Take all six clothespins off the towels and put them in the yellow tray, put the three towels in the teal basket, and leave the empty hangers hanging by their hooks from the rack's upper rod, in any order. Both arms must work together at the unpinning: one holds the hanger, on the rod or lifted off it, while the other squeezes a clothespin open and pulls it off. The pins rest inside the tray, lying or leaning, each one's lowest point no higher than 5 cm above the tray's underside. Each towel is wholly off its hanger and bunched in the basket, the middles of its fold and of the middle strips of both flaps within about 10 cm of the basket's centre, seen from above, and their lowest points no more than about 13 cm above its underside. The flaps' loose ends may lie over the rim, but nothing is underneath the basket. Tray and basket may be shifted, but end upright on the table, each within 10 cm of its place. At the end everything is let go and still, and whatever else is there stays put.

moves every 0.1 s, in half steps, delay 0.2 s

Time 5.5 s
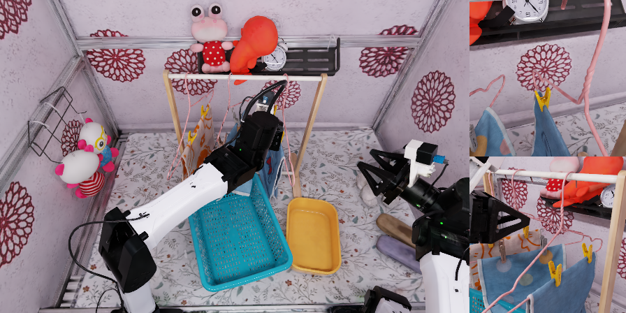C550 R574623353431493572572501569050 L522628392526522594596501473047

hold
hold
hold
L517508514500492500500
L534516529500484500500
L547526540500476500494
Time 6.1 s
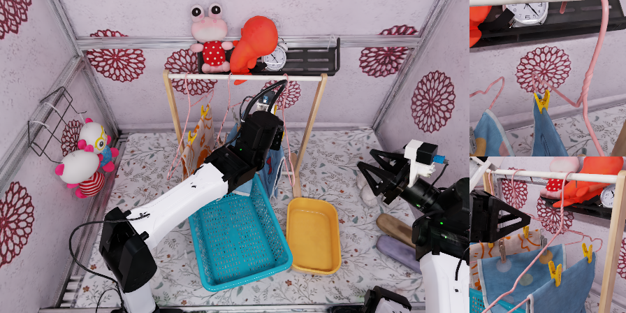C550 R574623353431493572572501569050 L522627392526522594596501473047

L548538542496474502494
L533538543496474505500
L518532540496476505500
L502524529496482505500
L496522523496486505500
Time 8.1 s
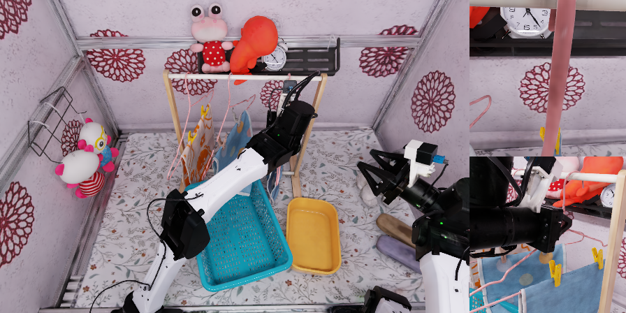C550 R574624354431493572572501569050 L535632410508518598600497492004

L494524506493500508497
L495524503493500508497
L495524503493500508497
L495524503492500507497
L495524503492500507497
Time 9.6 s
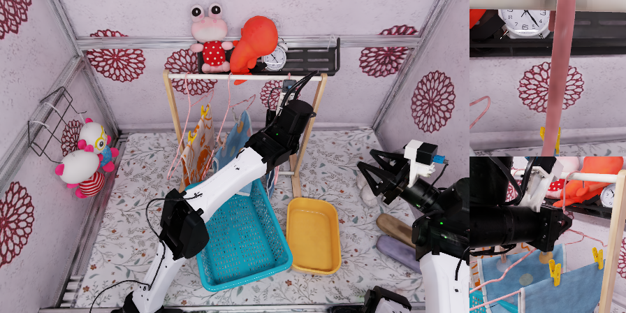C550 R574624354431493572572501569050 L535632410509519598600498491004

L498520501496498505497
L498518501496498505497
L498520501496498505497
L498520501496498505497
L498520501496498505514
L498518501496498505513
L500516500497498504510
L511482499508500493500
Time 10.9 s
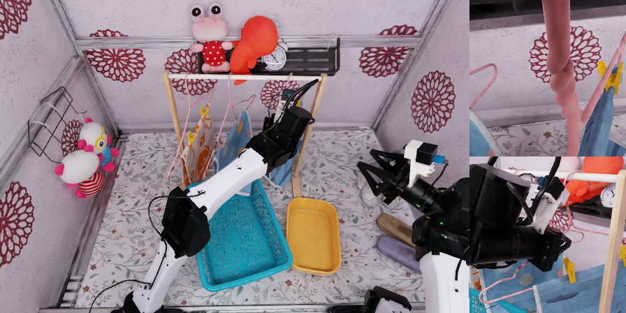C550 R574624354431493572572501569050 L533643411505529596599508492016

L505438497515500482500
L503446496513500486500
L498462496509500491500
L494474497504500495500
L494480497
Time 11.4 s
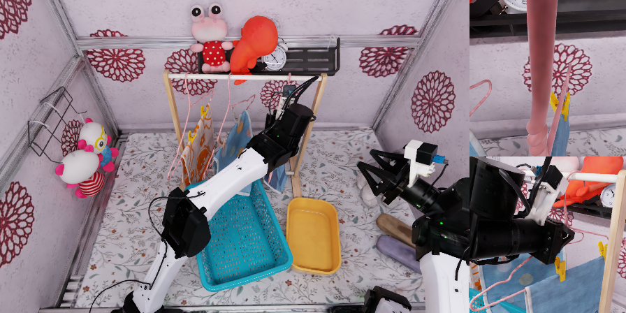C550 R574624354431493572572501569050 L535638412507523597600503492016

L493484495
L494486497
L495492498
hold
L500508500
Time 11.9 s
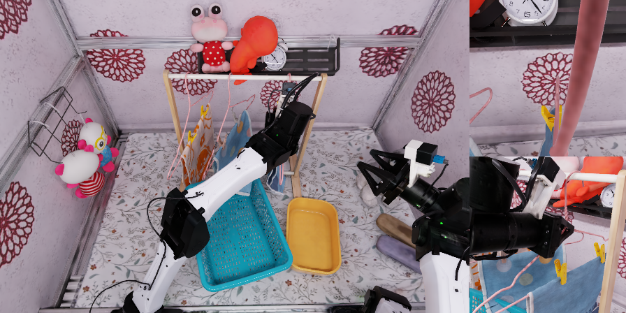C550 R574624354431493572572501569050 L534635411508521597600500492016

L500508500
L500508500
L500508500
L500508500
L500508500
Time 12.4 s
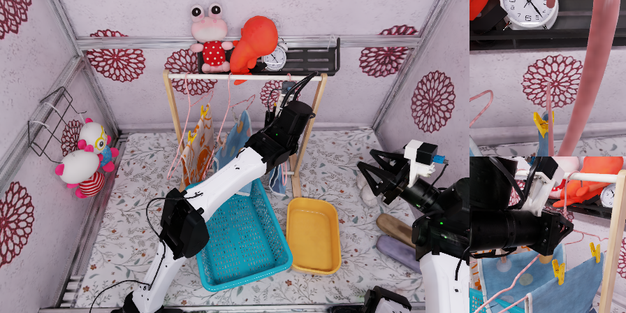C550 R574624354431493572572501569050 L534634411508521597600500492016

L500506500
L500506500
L500506500
L501504502
L501504502
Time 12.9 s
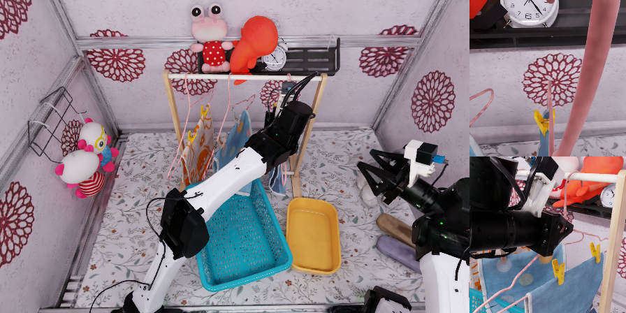C550 R574624354431493572572501569050 L534635411508522597600501492016

L502506504
L502506508
L502506508500500500484
L506504506500500500484
L504506507
L506506506
L507506508
L507506508
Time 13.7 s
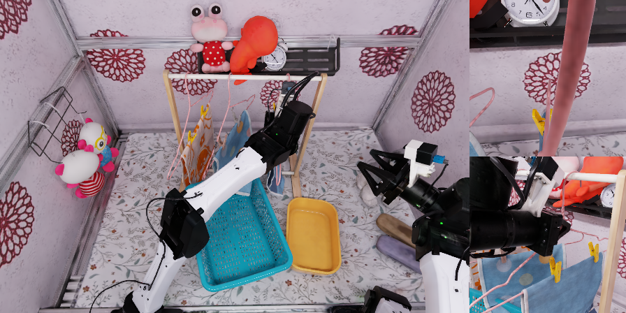C550 R574624354431493572572501569050 L534635411508522597600501492005

L507506508
L507508508
L506512506
L505510504
L502506504
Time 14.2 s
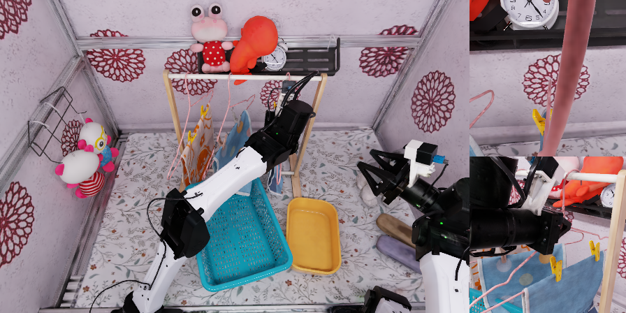C550 R574624354431493572572501569050 L534634411508522597600501492005

L502506504
L502504504
L501504502
L501506502
L500504500
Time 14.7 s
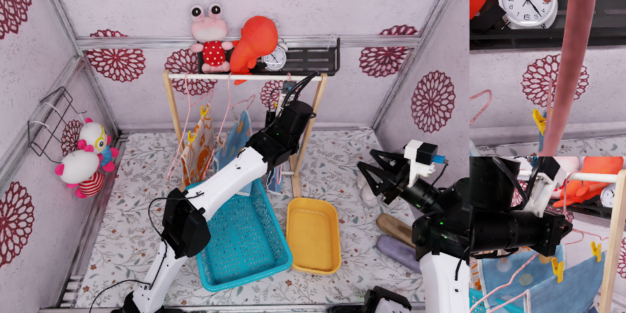C550 R574624354431493572572501569050 L535634412508521597600500492005

L498506501
L498506501
L498504501
L500504500
R487498501485500506500 L501482497500506500497
R475496500472498511500 L503458494500512500497
R466492501460498515500 L503436489502518499497
R462490501454498516500 L501416486504520498497
R465502503448500517500 L496410477508522498497
R467512507443502520500 L492410473509524500497
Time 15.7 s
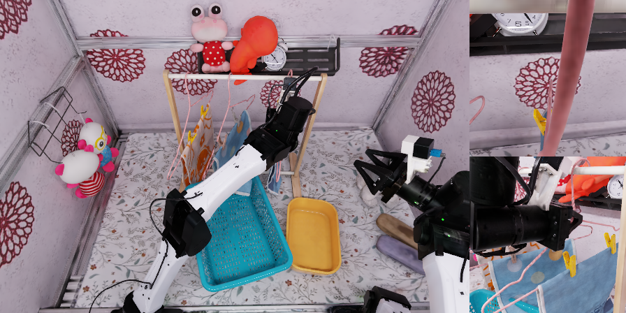C550 R570622353430498571571511570050 L536631411513521597599499487005

R466516505438502520500 L486422453509522500497
R465512503439502522500 L476408431511518499497
R464506501441502521500 L465394407512512493497
R464506501443502520500 L463378397518508488497
R473504501456502515500 L472392413517506486497
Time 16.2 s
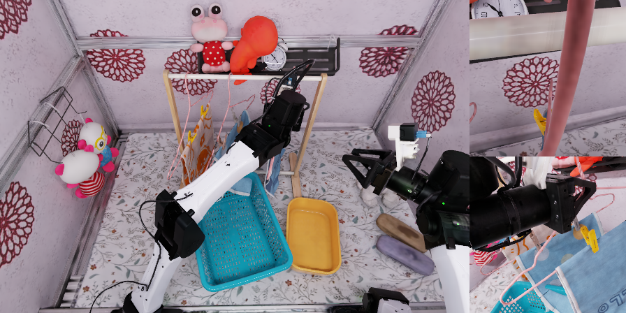C550 R563621354428512569567539563050 L535627407523524594597503476005

R473504501460502515500 L477406412516502487497
R470502500460500515500 L473420414513498491497
R469496501464498513500 L468434422510496492497
R467488502467498514500 L465428412509494491497
R464490501467500514500 L458422407509492491497
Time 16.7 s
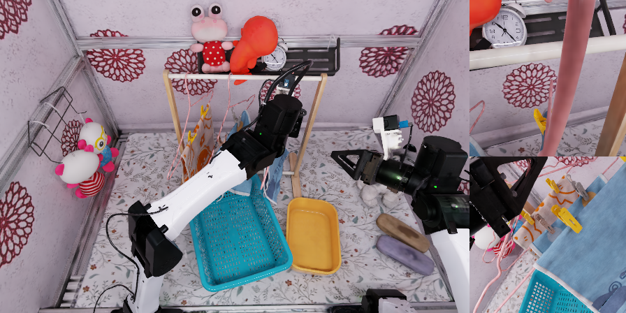C550 R557624355427524564562562548050 L532617393527521594596502472005

R464492501467498514500 L454430404507490492497
R462492505465498515500 L448436401505490493497
R461490508465500515500 L441448402503490494497
R460492506467498514500 L439456410503490494497
R457492510465500515500 L433462411504490495497
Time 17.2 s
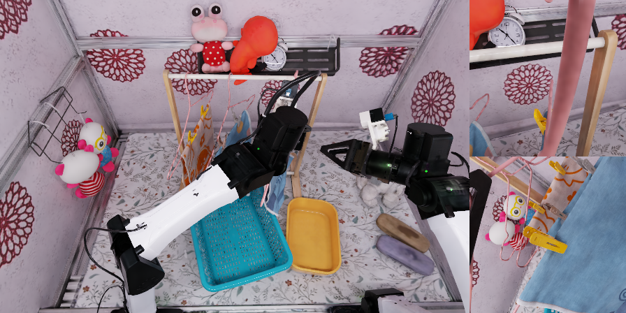C550 R550623357424531557557575535050 L530610377527519594596501472004

R455490514465500515500 L430466411503488494497
R453490514467498514500 L430472415503488494497
R451490515467498514500 L426474415503490494497
R453490514467498514500 L423478419503490494497
R455488514469498515500 L423482424504488495497
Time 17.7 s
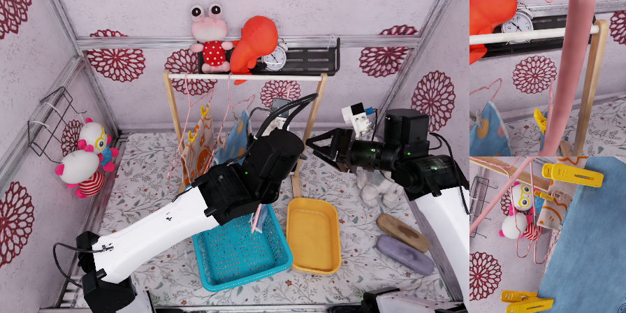C550 R542623360421537550551584518050 L523608361526519595596501474004

R465490508476500511500 L437480444504490495497
R471490505478500510500 L443484454504490495497
R471488502482498510500 L446488461503490496497
R472486504484498509500 L448490460503490496497
R472490504486496508500 L452486463503492496497
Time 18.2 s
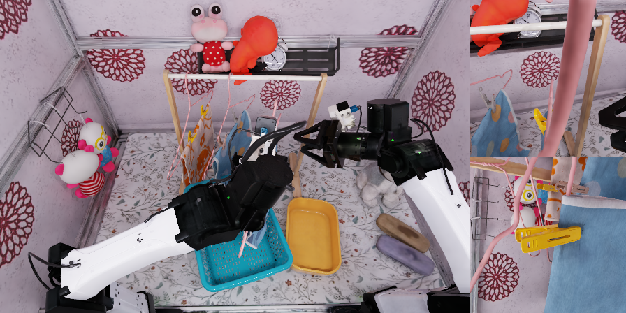C550 R536623363419540544545589503050 L516607349524518595597501475004

R476490502488496507500 L453484469503492496497
R478490501489496506500 L453486473503492496497
R478488498491496505500 L456488474503492496497
R477488496492494507500 L457490476503494496497
R478488498492494507500 L457488476503494496497
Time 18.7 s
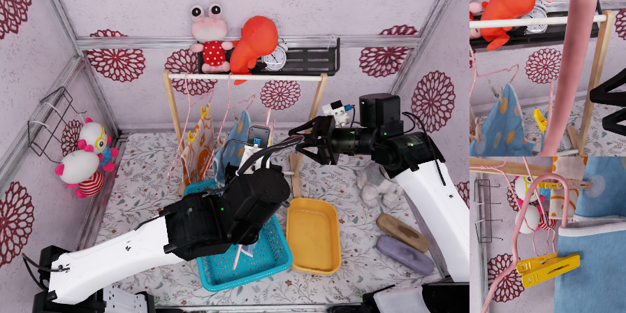C550 R533623365418541541543590495050 L513607344523518596597500477004

R480490497494494506500 L459488479503494496497
R482488496496494505500 L464486484503494496497
R484488493497494504500 L466486489504494498497
R486488492499494503500 L469488490504494498497
R486488492499494503500 L469486490504494498497
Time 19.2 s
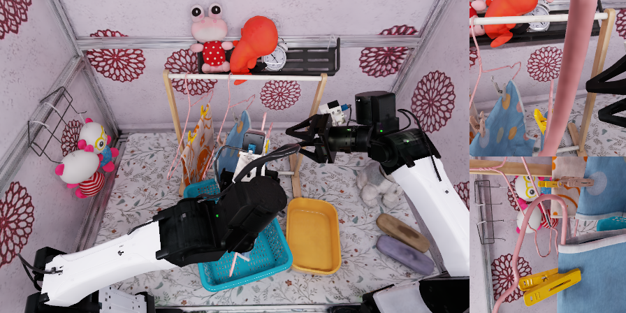C550 R531623366418541540542591492050 L511607342522518596597500477004

R487490493499494503500 L470488491
R490490494499494503500 L474488494
R493494495 L482492496
R495498496 L492498498
hold
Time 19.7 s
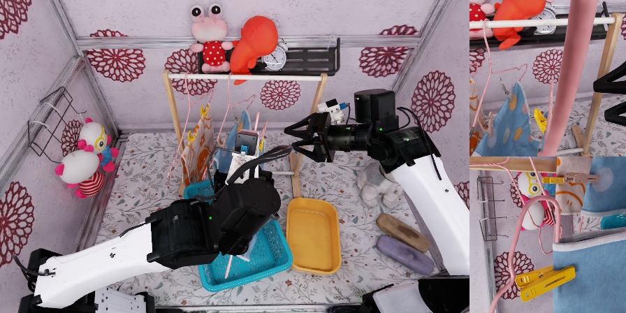C550 R530622365417541539541591492050 L508606340521516597598499479004

L504504500
L504502500
L504500500
L504500500
L503500501
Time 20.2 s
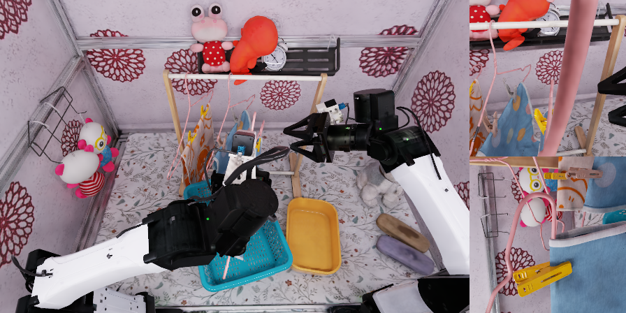C550 R530622364416540537541591492050 L507606340520516597598500480004

L504500500
L504500500
hold
hold
hold
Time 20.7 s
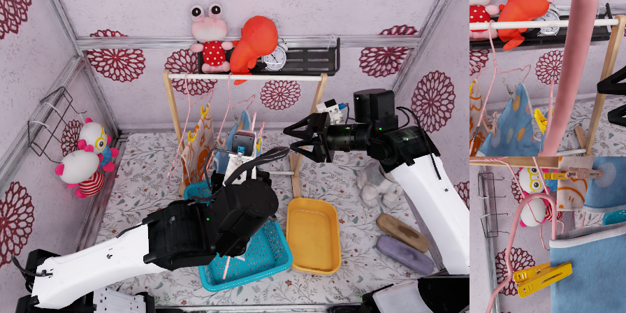C550 R530622364416540537541591492050 L507606340520516597598500480004

hold
hold
hold
hold
hold
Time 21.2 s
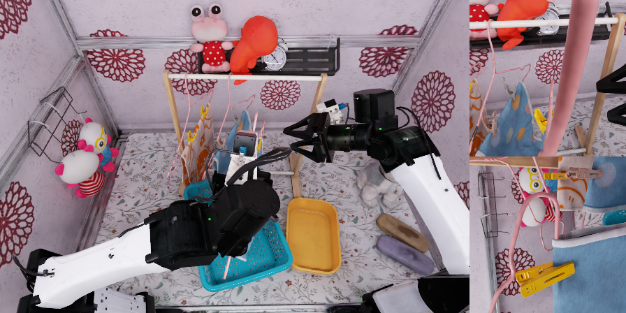C550 R530622364416540537541591492050 L507606340520516597598500480004

hold
hold
hold
hold
hold
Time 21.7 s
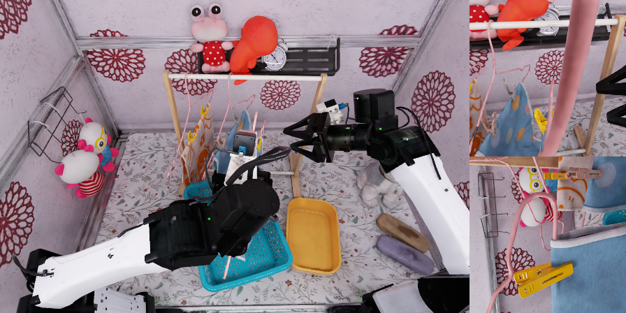C550 R530622364416540537541591492050 L507606340520516597598500480004

R477508499503502501500
R452516497
R432522497504504500500
R432522501506508499500
R440520515507512501500
R445522528507512501500
R459524534505512502500
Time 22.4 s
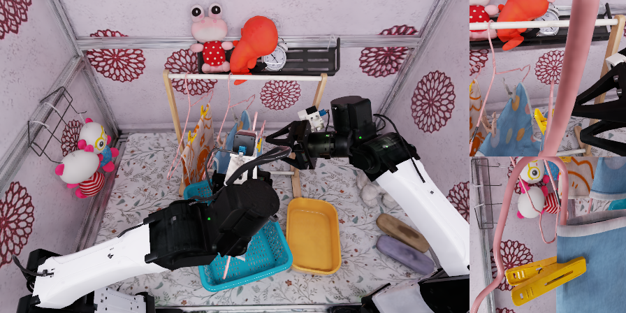C550 R518625361416541534542591494050 L507606340520516597598500480004

R471524534503510501500
R488516525503510501500
R496506518503508501500
R502504512504508503500
R507506512504506503500
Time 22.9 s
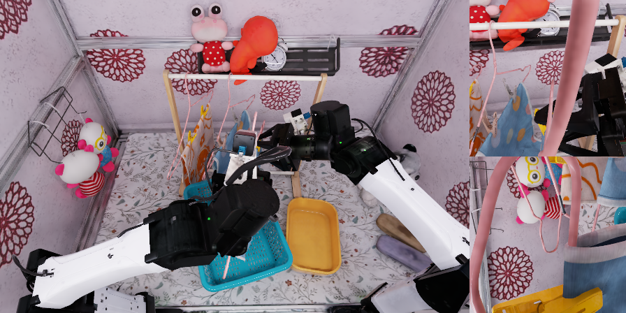C550 R511629363416541536542591494050 L507606340519516597598500480004

R519512510503506501500
R534514504504506500500
R540516498504506500500
R547518499504506500500
R543524499 L494494501
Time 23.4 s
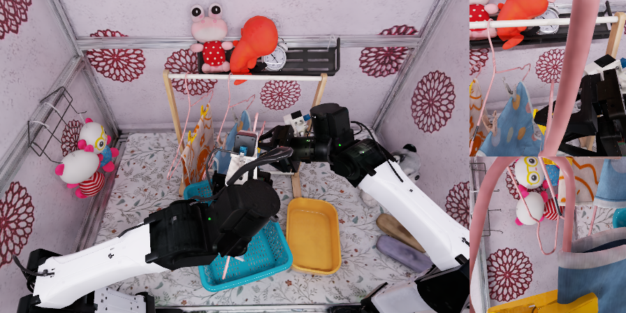C550 R512631363416541537541591493050 L508606340520517596598501479004

R541530500 L492494502
R534538504 L492494502
R534546508 L490492503504496498497
R530548509 L489492504504494498497
R528554510496506493500 L489492504504494498497
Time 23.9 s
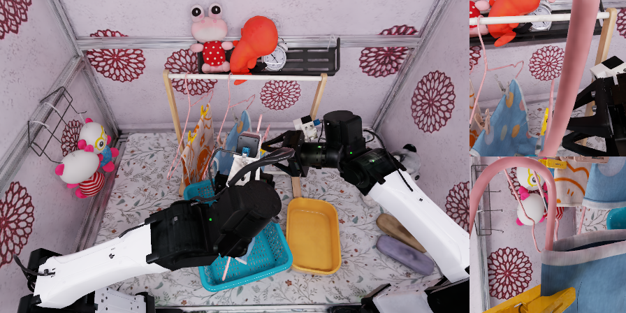C550 R517633362415537538539592496050 L509607339523518596597500477004

R527550508493506492500 L489490504503494496497
R527548508492508490500 L489490504503494496497
R537540505490508490500 L489490504503494496497
R547534502490510490500 L490490503503494496497
R556526499490510490508 L490492503
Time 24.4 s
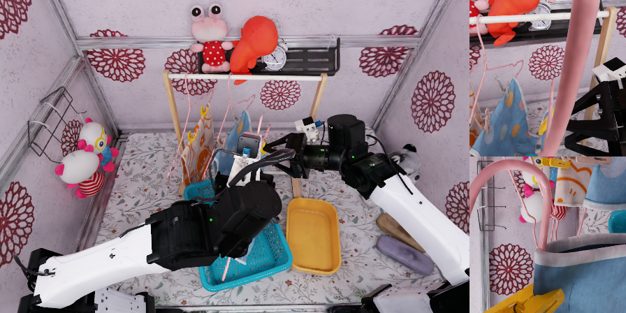C550 R518634362413534537537593500050 L509607339523518596597500477004

R560522497490510490508 L490494503
R553516493491508491505 L489498501
R544512494493508492500 L489502501501496506497
R529490491496504493512 L493504499
R515468490500502496512 L501506497498504505497
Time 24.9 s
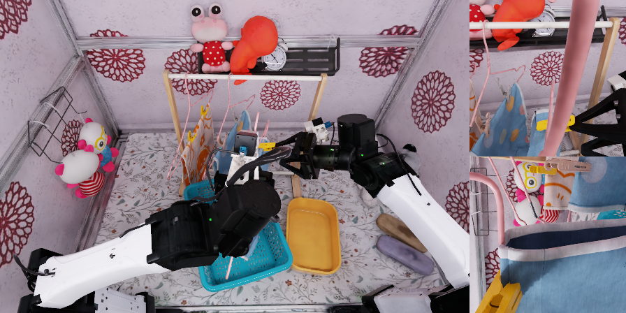C550 R525635363415537538539592496058 L508605340520515597598497480004

R510464492504502498507 L511510496494510506497
R507480496 L520516496494512506497
R508506498 L523518496494512506497
R507510501 L524520498494512506497
R507508501 L521518497496510505497
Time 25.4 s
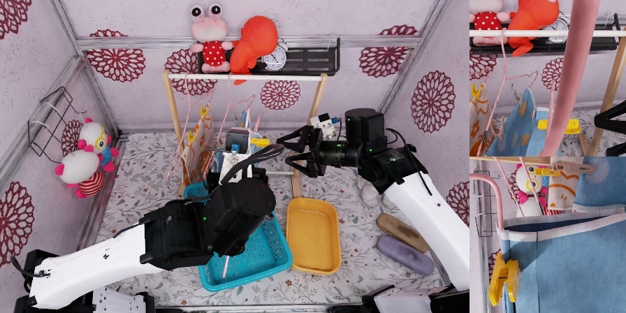C550 R527630362416538539539592495070 L505603340517514598599497484004

R507506501 L516516500497506504497
R505506502 L512512500
R505504502 L507510501
R505504502 L505506502
R504502500
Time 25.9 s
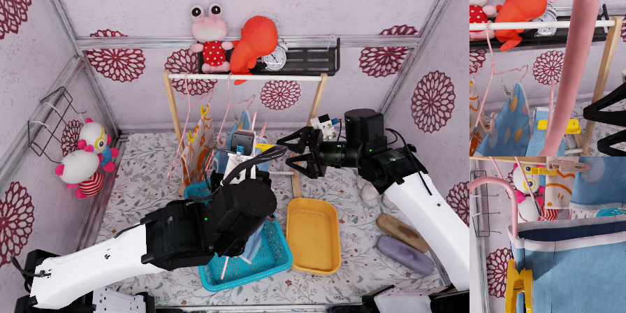C550 R527631362417539539540591494070 L507605340521516596598499479004

R503502501
hold
L498496501
L498496501
hold
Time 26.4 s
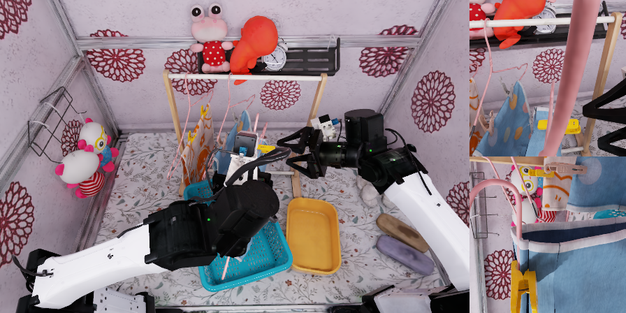C550 R528632362417540539541591494070 L508606340521516596598499479004

hold
hold
hold
hold
hold
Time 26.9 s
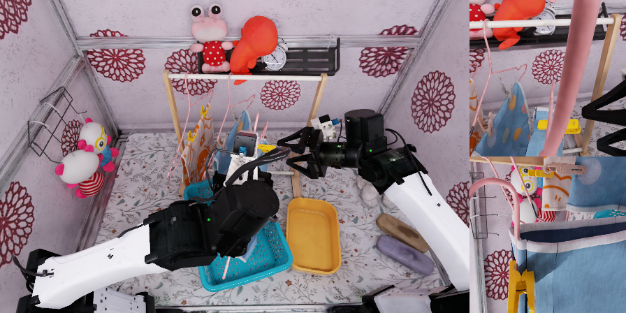C550 R528632362417540539541591494070 L508606340521516596598499479004

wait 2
R499496498500502500500
R501492497500506500500
R487496501500506500500
R477500504
R473504506
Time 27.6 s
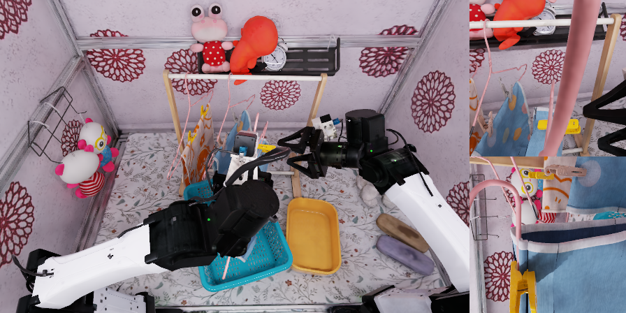C550 R528631362418540541541591494070 L508606340521516596598499479004

R471506509
R474508515
R472512515
R470514516
R474512515
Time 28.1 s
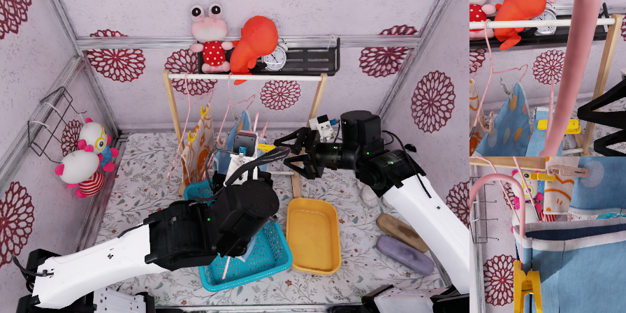C550 R525631362419540542541591494070 L508606340521516596598499479004

R475504514496500502478
R477496513496502502478
R479494512498500501460
R482490510499500503460
R486492508499500503465
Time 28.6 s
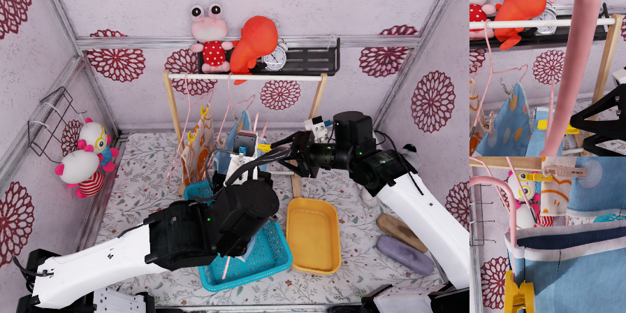C550 R523633363419541542542591493042 L508606340521516596598499479004

R488502507496500502485
R488502507496500502488
R488502507496500502488
R489502506498500501488
R491502505
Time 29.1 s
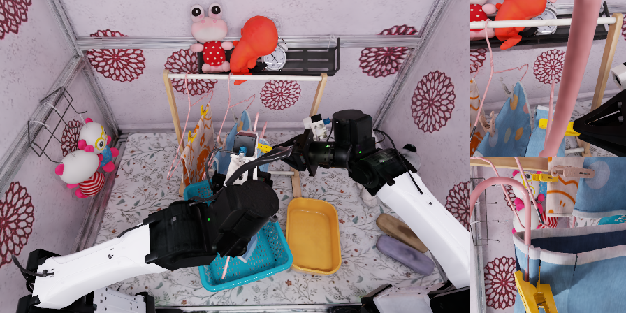C550 R522632363418539542541591494012 L508606340521516597598500479004

R496502502 L503498496
L505498497
L505498497
L505498497
L504498498
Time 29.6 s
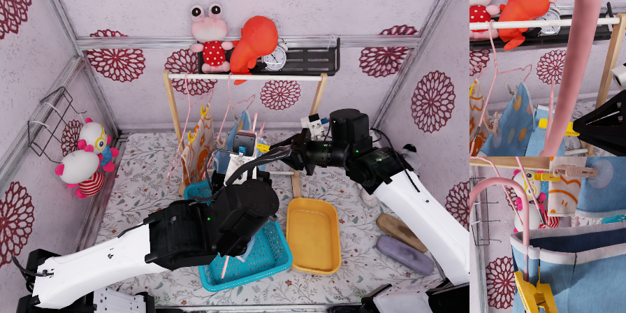C550 R521632364418539542540591493012 L507606340519516597598500480004

L504498498
hold
hold
hold
hold
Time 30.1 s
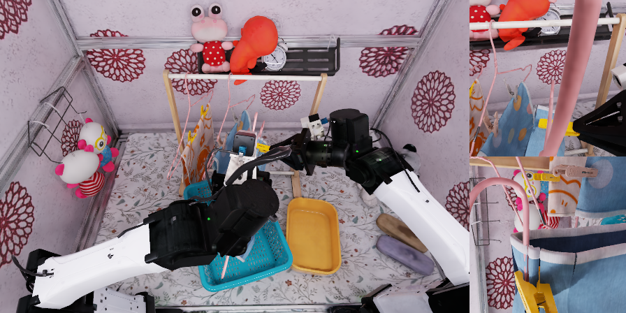C550 R521632364418539542540591493012 L507606340519516597598500480004

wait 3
R500500500500500500528
R500500500499500498528
R500500500500500500522
R501496497 L494502501
R500490496 L492504502499496507497
R500488496 L494504501499496507497
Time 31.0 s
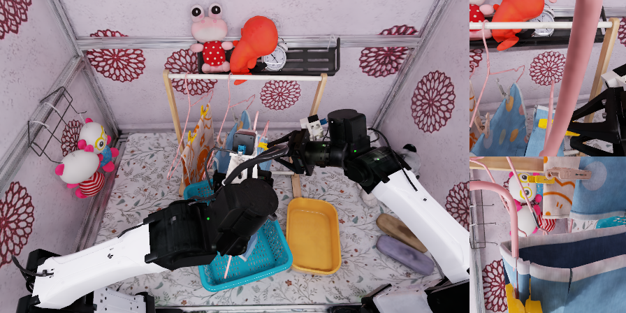C550 R521633365419541542541591492039 L508605340522516596598497478004

R500490496 L494504501499498507497
R497490499 L494506501501496506497
R491492500 L496506502501496506497
R489492501 L496506502501496506497
R492492502501500502460 L496506502500498504497
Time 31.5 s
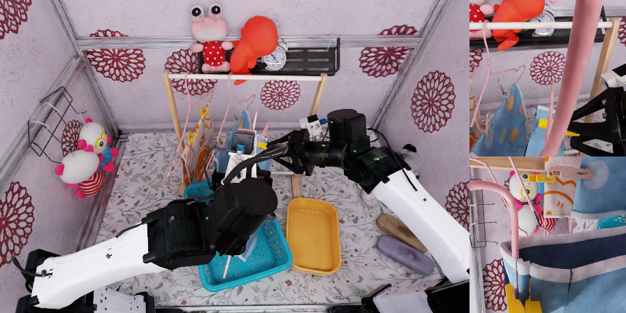C550 R520633364419541542541591492040 L508605340522516596598497478004

R496490505501500502460 L498506501
R497498504498502501483
R500510504495502498488
R500510504495502498488
R499510503495502498488
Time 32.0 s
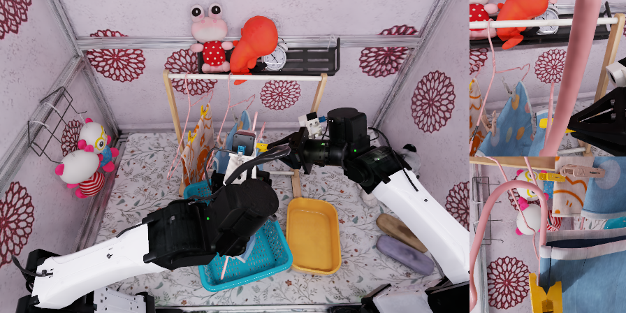C550 R519630364418538542540591495013 L507606340520517597598499480004

R499510503
R499510503
R501508502
R501506502 L502496499
R500506500 L502496499
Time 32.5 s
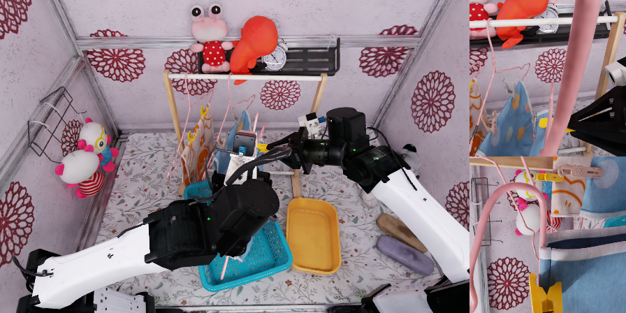C550 R519631364418539542540591493013 L507606340520517597598500480004

R500504500 L500496500
R500506500 L500496500
R500506500 L500496500
R500504500 L502496499
R500504500 L502496499
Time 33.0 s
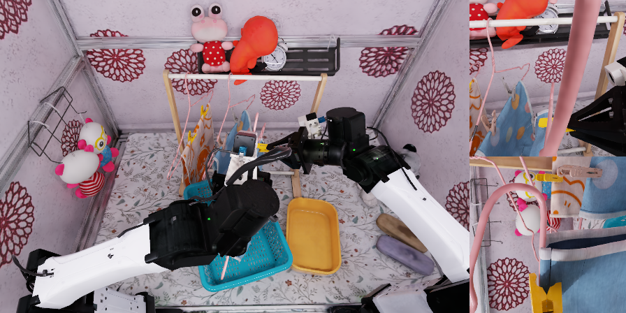C550 R519631364418539542540591493013 L507606340520517597598500480004

R500504500 L500496500
R500504500
R500504500
R500504500
R500504500
R500504500
hold
R499498498498502485490
R497494499495506471490
R496490497496508459490
R500492496497510454490
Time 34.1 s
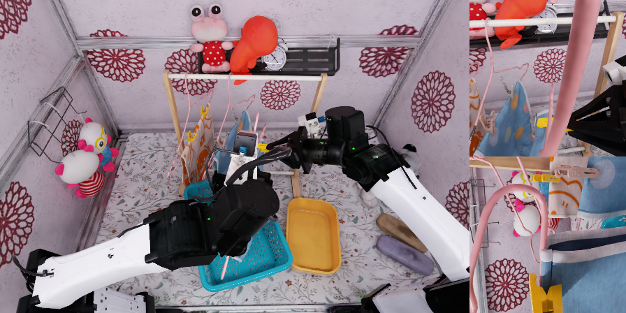C550 R519631365420542542543590491013 L507606340520516597598500479004

R507494492495510450490 L505504497
R509496491496510447490 L508508498
R521490488497508458490 L508508498
R532480484499504469490 L506510499498502505497
R542470481499502482490 L506510499498502505497
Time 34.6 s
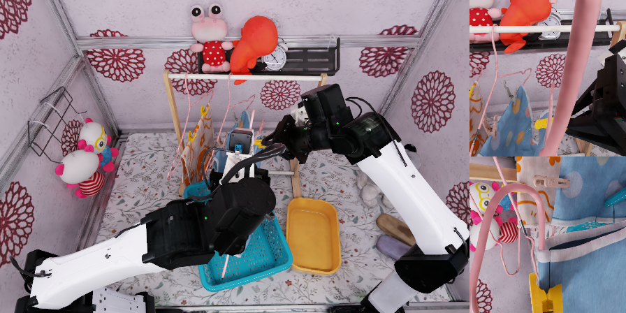C550 R517627365438565545566574484013 L506604341519515597598498481004

R544458480502500492490 L502510499498500505497
R532468484 L498510501498498508497
R520478491 L498510501498498508497
R511488499 L496508502499496507497
R505484504506498503490 L498506501501498506497
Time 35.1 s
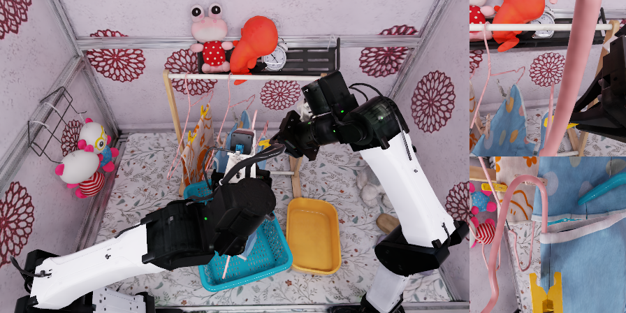C550 R522624362446572543573565481013 L508605340522515596598496478004

R503482505509498504490 L496504502
R502480508509498504490 L496502502
R501480506507498505490 L496502502
R498480505508498507490 L496502502
R496482502507498505490 L496502502
